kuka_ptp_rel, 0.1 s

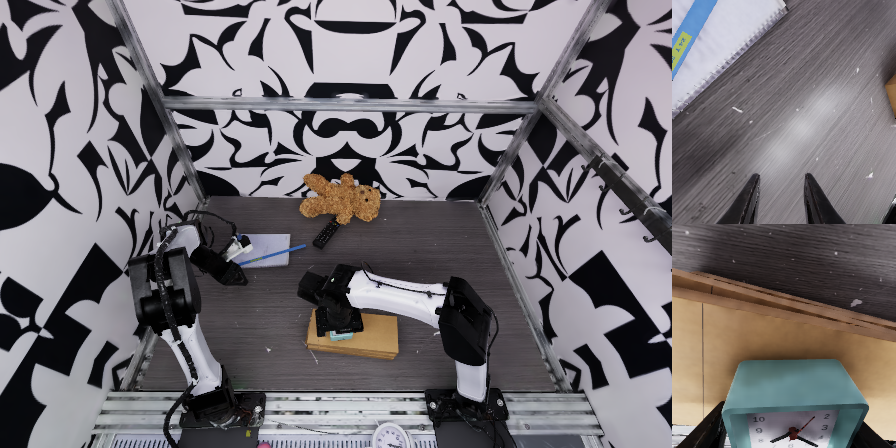R joints 62 112 89 -69 1 56, 170 17 82, -2 -3 -100, 11 -99 2, 71. L joints 16 113 80 -67 31 59, 333 310 66, -2 -54 -84, -63 -65 43, 33. Camera -123 53 885, 64 -4 -77, -2 -100 3

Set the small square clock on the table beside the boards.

R: PTP_REL {A1 0.02, A2 -0.01, A3 -0.06, A4 0.07, A5 0.01, A6 -0.03}
R: GRIP(52.8)
L: PTP_REL {A1 -0.54, A2 -0.92, A3 -2.09, A4 0.77, A5 1.06, A6 -2.11}
L: GRIP(27.0)
